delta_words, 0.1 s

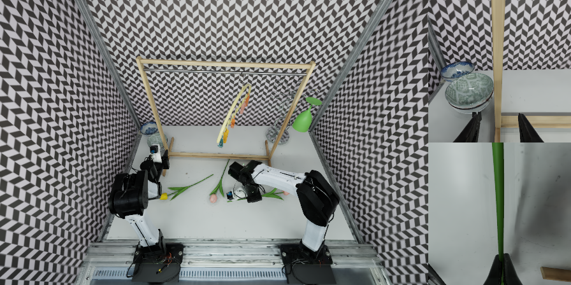R 185 846 339, 23 97 1, -15 3 99, 3. L -271 769 552, 5 13 99, 100 -1 -5, 45. Camera 902, 0 78 62, 100 0 0

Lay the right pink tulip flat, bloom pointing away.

R up 13 near 15 tipaway 1 ccw 15 close 3 L right 0 tipaway 0 open 1
